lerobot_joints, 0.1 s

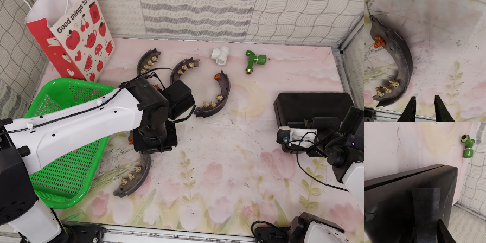R joints -22 63 26 -9 -15 -105, 293 -371 93, 70 0 -71, 71 0 70, 26. L joints -49 106 82 -68 -3 -58, 228 56 97, 0 3 -100, 16 -99 -3, 24. Camera -3 -23 711, 45 2 -89, 1 -100 -2
{"right_j1.pos": -21.9, "right_j2.pos": 63.5, "right_j3.pos": 26.4, "right_j4.pos": -9.4, "right_j5.pos": -15.3, "right_j6.pos": -105.5, "right_grip.pos": 29, "left_j1.pos": -48.5, "left_j2.pos": 105.8, "left_j3.pos": 82.2, "left_j4.pos": -67.6, "left_j5.pos": -2.7, "left_j6.pos": -58.0, "left_grip.pos": 27}

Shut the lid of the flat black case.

{"right_j1.pos": -22.0, "right_j2.pos": 64.3, "right_j3.pos": 24.7, "right_j4.pos": -7.7, "right_j5.pos": -15.6, "right_j6.pos": -105.6, "right_grip.pos": 0, "left_j1.pos": -44.9, "left_j2.pos": 98.1, "left_j3.pos": 72.5, "left_j4.pos": -62.6, "left_j5.pos": -5.0, "left_j6.pos": -55.4, "left_grip.pos": 30}
